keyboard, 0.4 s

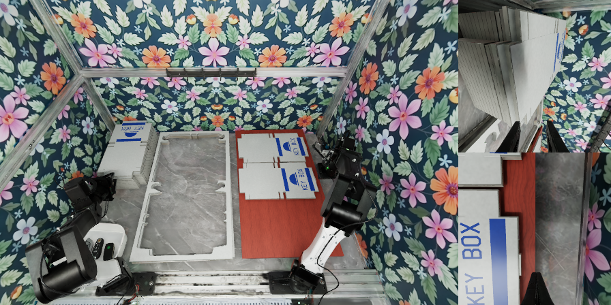R 421 825 518, 1 95 32, 100 -2 2, 0. L -487 767 469, 1 42 91, -1 -91 42, 29. Camera 916, 0 79 62, 100 0 0

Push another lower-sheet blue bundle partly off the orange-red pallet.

R> a1 f7 L> d39 r22 i1 e8 l1 z14
